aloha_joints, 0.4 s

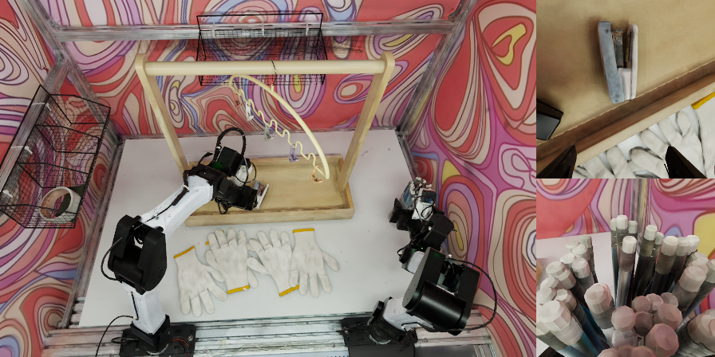R joints -34 83 19 45 -21 -8, 338 -458 113, 93 -19 -30, -20 -98 0, 93. L joints -30 108 87 -48 10 -9, 369 63 117, 22 -33 -92, -39 -89 22, 72. Camera -128 2 987, 55 -2 -83, -4 -100 -1
[-0.532, 1.882, 1.521, -0.833, 0.180, -0.161, 0.78, -0.586, 1.444, 0.330, 0.783, -0.374, -0.134, 1.00]

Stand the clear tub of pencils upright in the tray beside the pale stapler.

[-0.532, 1.885, 1.521, -0.833, 0.180, -0.161, 0.78, -0.578, 1.458, 0.348, 0.788, -0.353, -0.117, 1.00]
